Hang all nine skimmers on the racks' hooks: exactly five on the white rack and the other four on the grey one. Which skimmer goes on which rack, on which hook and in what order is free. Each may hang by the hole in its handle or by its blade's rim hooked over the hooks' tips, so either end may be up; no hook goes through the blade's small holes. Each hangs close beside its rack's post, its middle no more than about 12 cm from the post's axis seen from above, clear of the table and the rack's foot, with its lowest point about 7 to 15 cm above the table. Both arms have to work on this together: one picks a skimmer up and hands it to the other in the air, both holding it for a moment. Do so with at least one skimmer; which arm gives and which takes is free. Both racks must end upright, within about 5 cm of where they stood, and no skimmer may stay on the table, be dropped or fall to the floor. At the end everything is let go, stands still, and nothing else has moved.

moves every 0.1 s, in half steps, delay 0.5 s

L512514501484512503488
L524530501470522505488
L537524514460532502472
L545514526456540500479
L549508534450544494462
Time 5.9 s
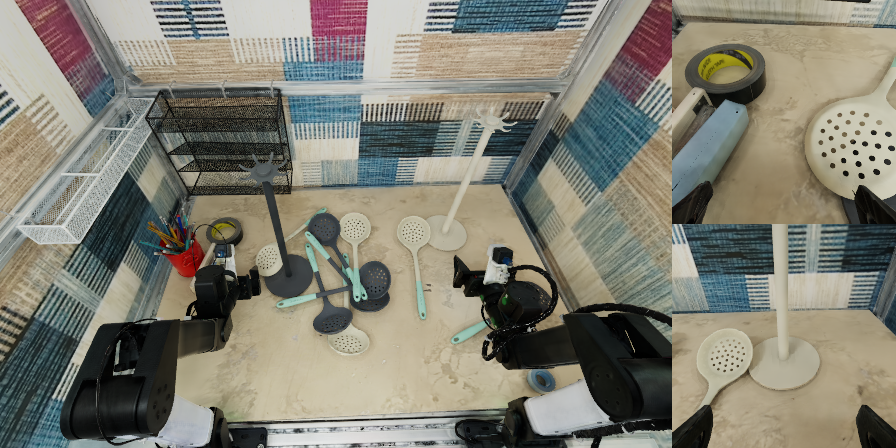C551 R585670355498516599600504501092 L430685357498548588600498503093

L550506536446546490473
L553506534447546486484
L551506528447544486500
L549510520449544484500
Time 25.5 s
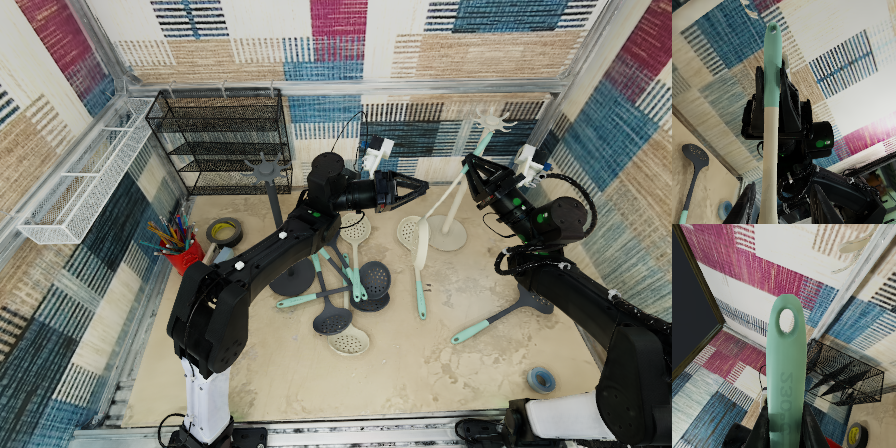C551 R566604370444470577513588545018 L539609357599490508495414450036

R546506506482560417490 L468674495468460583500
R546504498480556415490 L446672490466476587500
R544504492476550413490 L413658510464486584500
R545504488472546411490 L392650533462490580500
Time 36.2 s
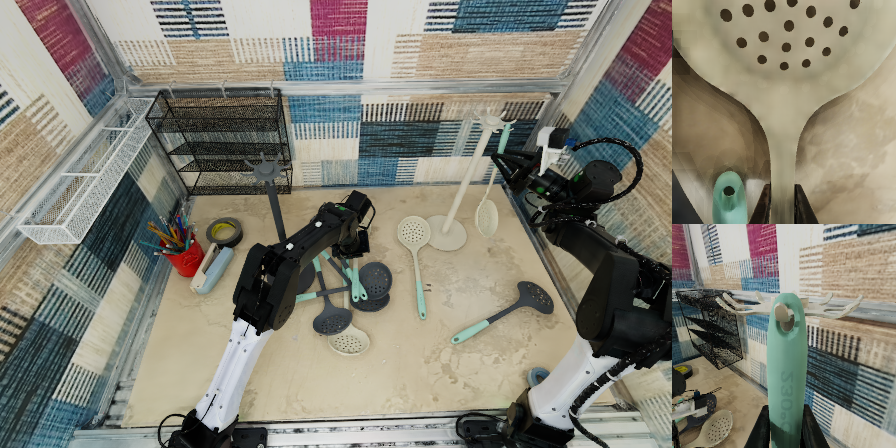C551 R590615391431488571572502570018 L511697374523595522597476501014

R500500500500500500515 L504496502
R500502500500500500515 L504496502
R507498484502498498513 L496484492494502502490
R513496469506494498500 L489472481488500505490
R530498445508494496500 L491448478486500503490
R541504426508496494500 L495438474484498503490
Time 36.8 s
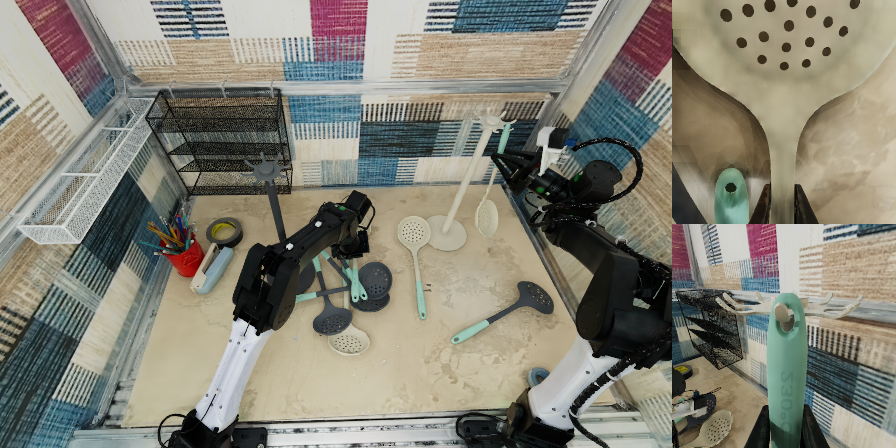C551 R590615391431488571572502570018 L511697374523595521597476501014

R514516409508502490500 L527416481483490479490
R479514395515506487500 L560398491482482455490
R423506382523504479514 L577426483469474439490
R391502381533502473514 L579460471453470432490
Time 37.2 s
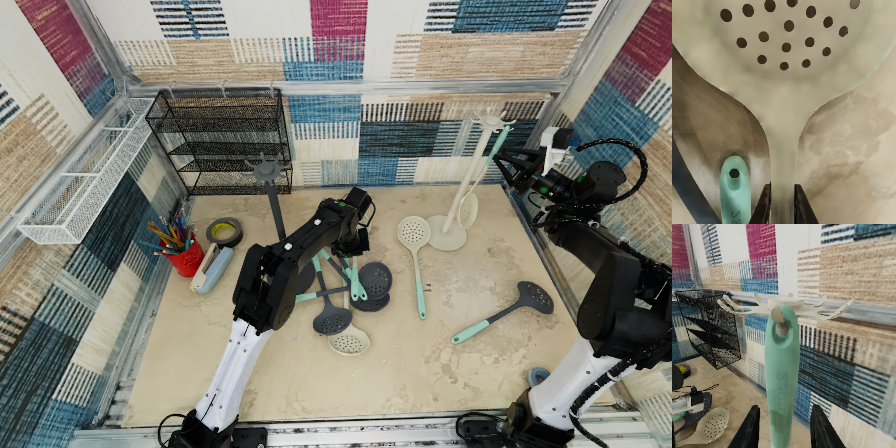C551 R592615389431487572572500569032 L511692374522595520597477501014

R381508385537504470521 L572494455435470435490
R385516385539506470514 L570488449429470433490
R397522389541508468513 L576454451429474431490
R401524389545510468506 L582426454431478427490
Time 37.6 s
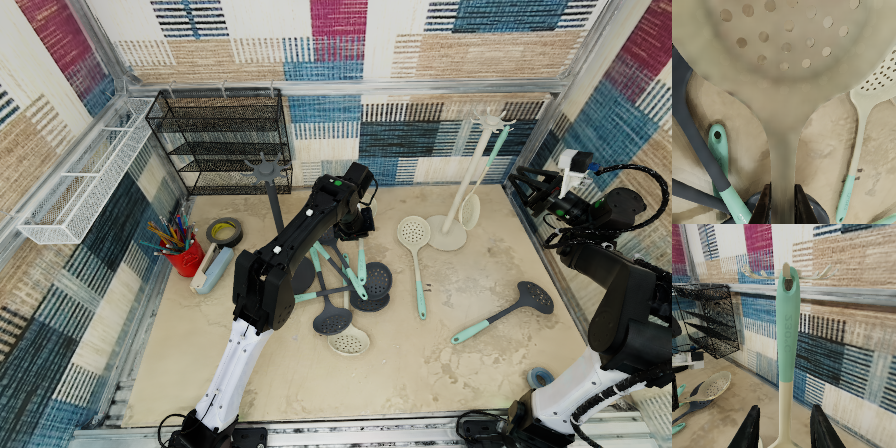C551 R598621377435488575575500566034 L516670374535591523593463504014

R403526394545506468500 L584406458435482427490
R403528396545504470500 L578406453433488431490
R409524422537502478500 L572416449435494441490
R414524448529502483500 L570426451438500447490
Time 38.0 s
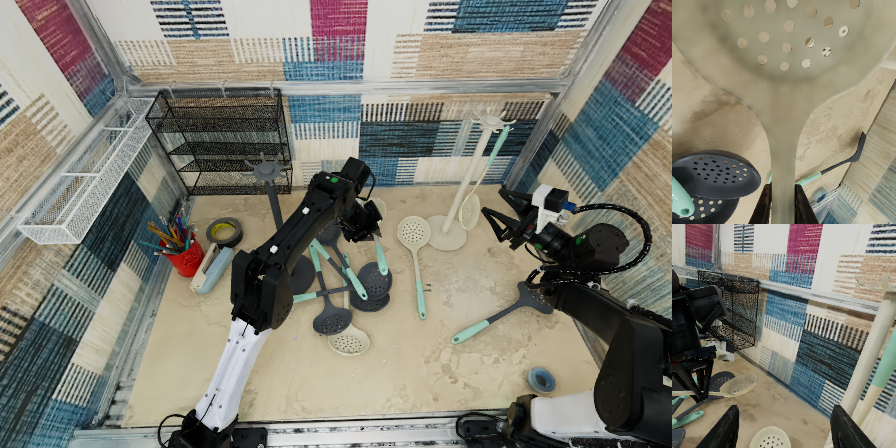C551 R579623358432486572573481565059 L525667368558581506576443530014

R421514482519498489500 L562448451446504460490
R426510501510496492500 L558462447453508470490
R456506508504498494500 L542472460469508479490
R480500509 L525478475481508485490
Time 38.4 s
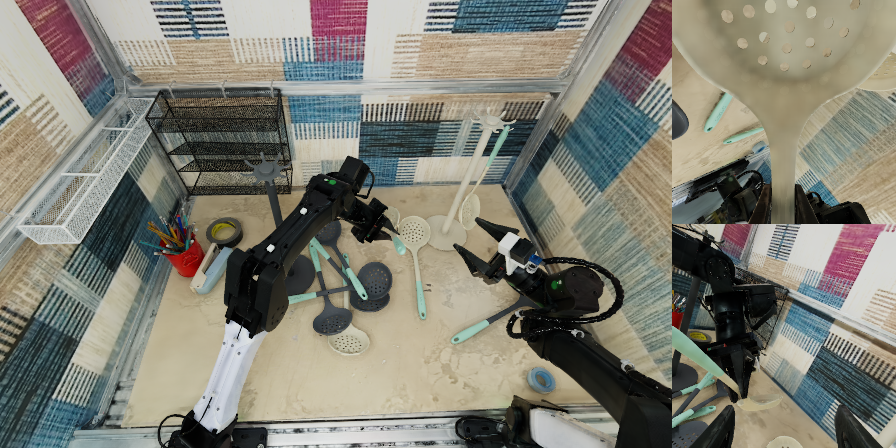C551 R561627340428481567568458560064 L535656362580559493553436556014

R498494502504504498500 L513484487488506489490
L506488492492504492490
L506490494494504492490
L506490494496504492490
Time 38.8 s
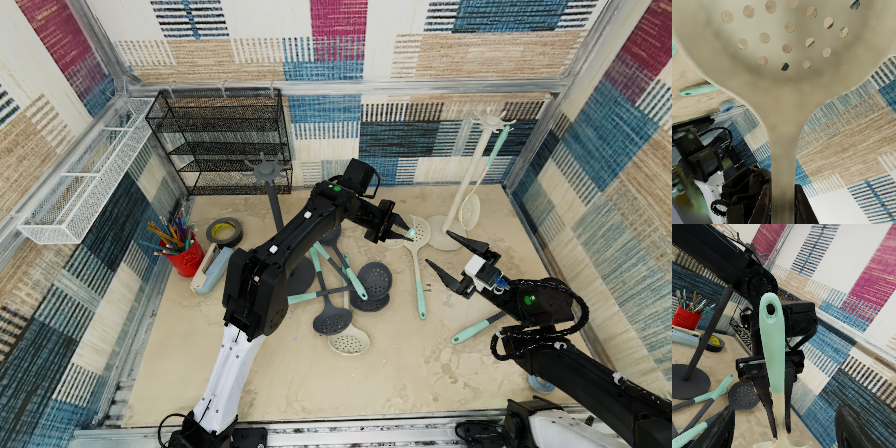C551 R546630335423480561561449561064 L543650356589543482542443571014

L504492496496504494490
R500498496 L502498496
R500498496
hold
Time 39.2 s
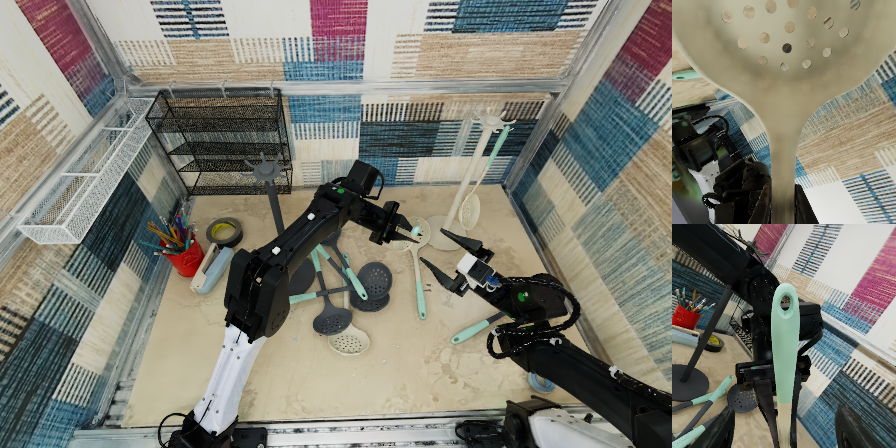C551 R545630337424480561561448560064 L545648354589539479541446573014

L500504500
L500506502
L500506502
L500506502
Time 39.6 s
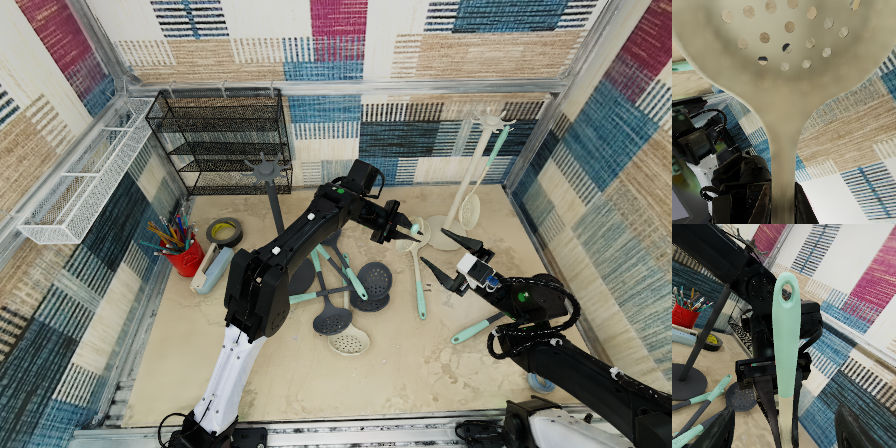C551 R545629337424480562562448559064 L545647354590536477541445573014

L500506502
L500506502
L502506500
L500506500
L500506502
L500506502
L500506502
L500506502
L500506502
L500504502
L502504502
L502504502
L502504502
L502506502
L500508502
L500508502
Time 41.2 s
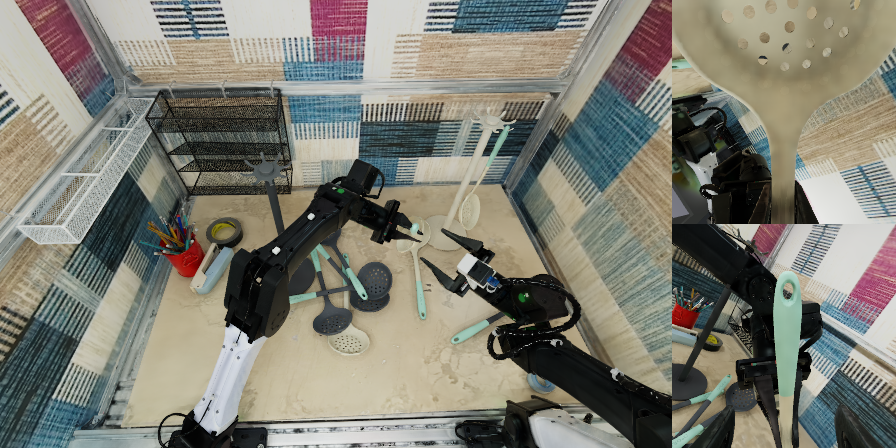C551 R545629336424480562562448559064 L545646353590536476541446573014

L500506502
L500504500
hold
hold
hold
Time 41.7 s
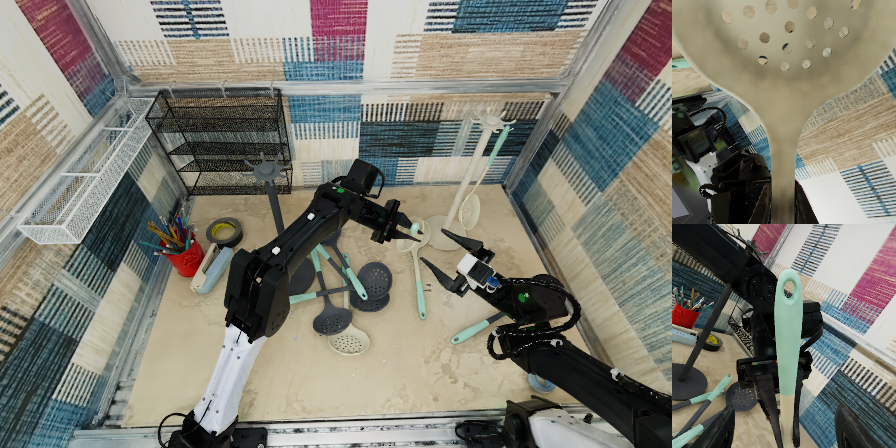C551 R545629336424480562562448559064 L545646353590536477541446573014

R492486496510492502500
R484472491518482507500
R480470497520476507500
R478470505518474509500
R477470517514476511500
R479472527509478512500
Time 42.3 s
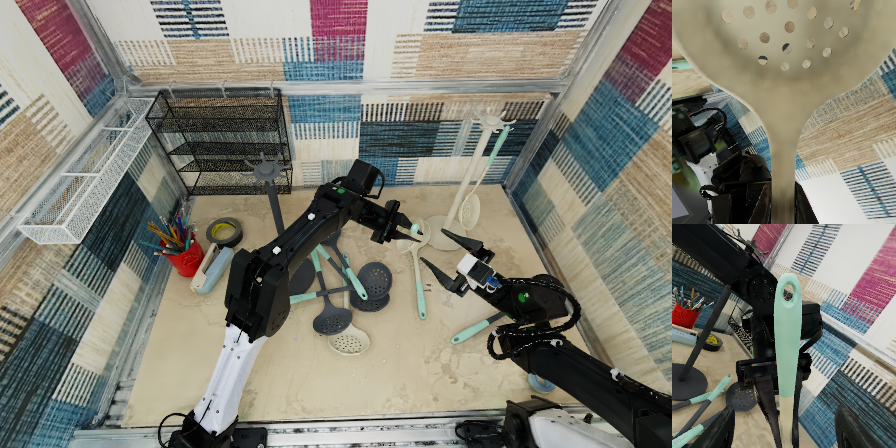C551 R545629336424480562562447559064 L545647354590536477541446573014

R487478519506484510500
R485480517504490508500
R483478513504494504500
R479482521
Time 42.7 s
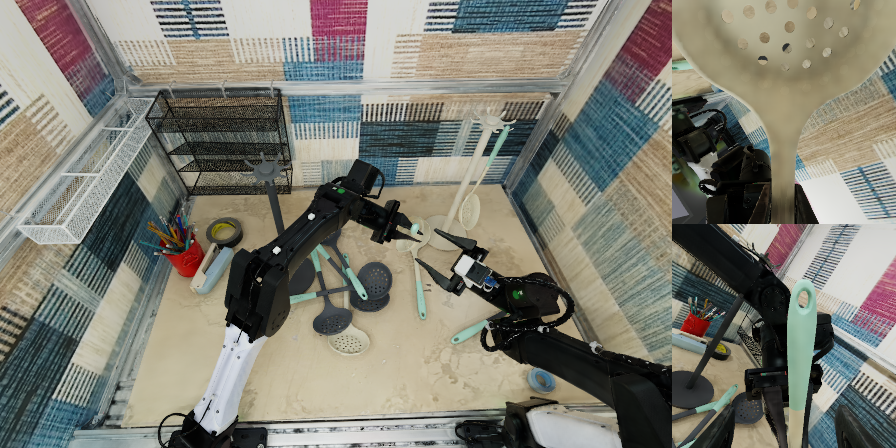C551 R542630337419476553556446562064 L545647354590536477541446573014

R481490525498500502500
R485498523
R483496523496502502500
R477490521498500502500
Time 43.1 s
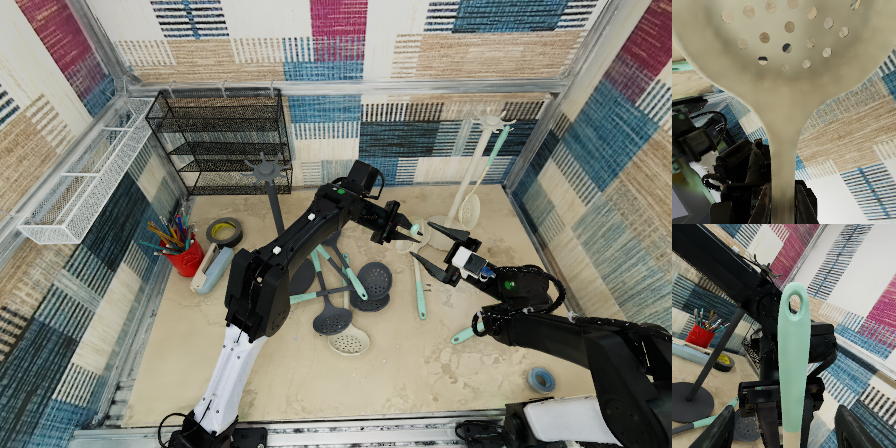C551 R540629340416472547554446565064 L545647354590536477541446574014

R481490521
R491494520
R497500520
R499500520
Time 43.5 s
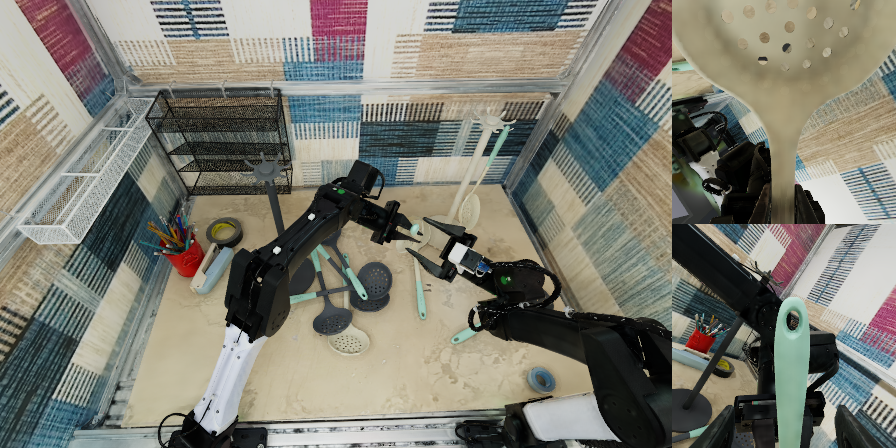C551 R537627341415471544553446566064 L545647354590536477541446574014

R499500520
R499500520
R499500516498504502460
R500500510500502502460
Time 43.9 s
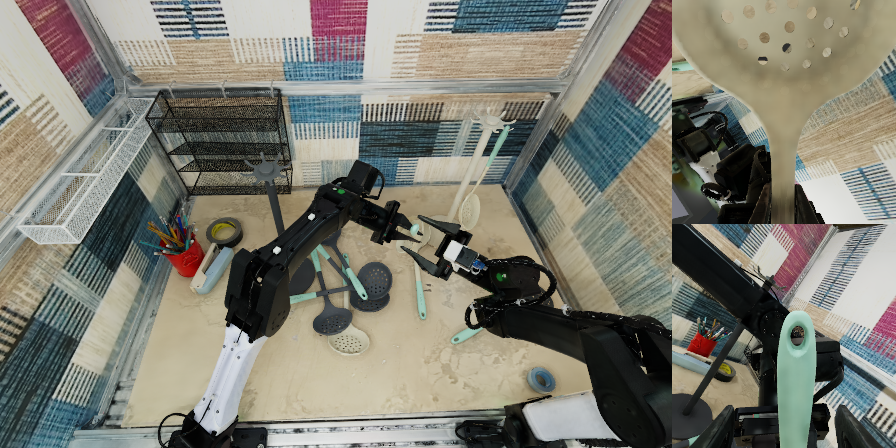C551 R535626341414471542551445566064 L545647354590536477541446574014

R500498504500502500460
R500498500502500500475
R500494498502500500482
R500494498502500500482
